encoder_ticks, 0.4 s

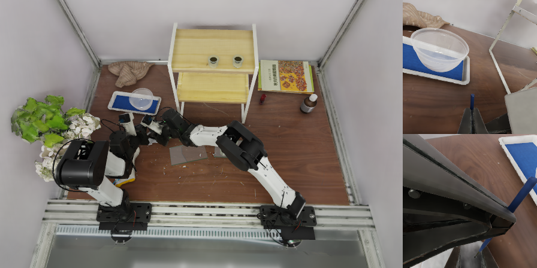R joints 54 141 96 12 -18 -11, 331 239 18, 21 82 -53, 97 -25 -1, 23. L joints -1 93 9 65 14 -15, 346 261 70, 92 -26 -30, -16 -93 32, 2. Camera -146 -8 949, 46 3 -89, 2 -100 -2
2666,3656,3140,2187,1841,1919,23,2037,3104,2155,2790,2209,1876,2

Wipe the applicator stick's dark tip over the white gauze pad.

2668,3626,3130,2191,1848,1920,22,2081,2994,2186,2643,2250,1888,0
